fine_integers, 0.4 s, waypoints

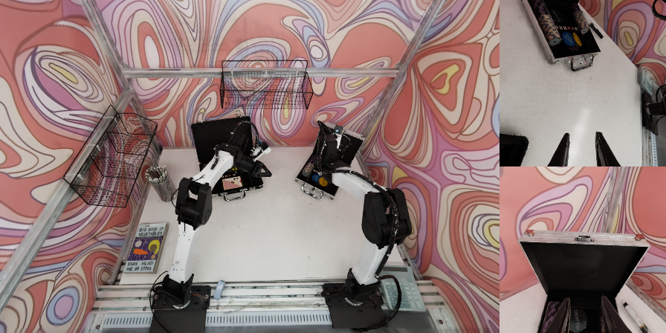R 535 -318 233, 80 -54 -27, -55 -84 5, 32. L 443 -20 154, -4 -83 -56, -76 -34 56, 26. Camera -125 62 892, 64 -1 -77, -2 -100 0
53466,-31779,23250,21528,-5943,16082,3166,44258,-1997,15392,19908,-9386,4492,2552

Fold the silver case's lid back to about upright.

51383,-30824,25704,20832,-6257,17000,3220,44266,-1995,15369,19912,-9386,4490,2638
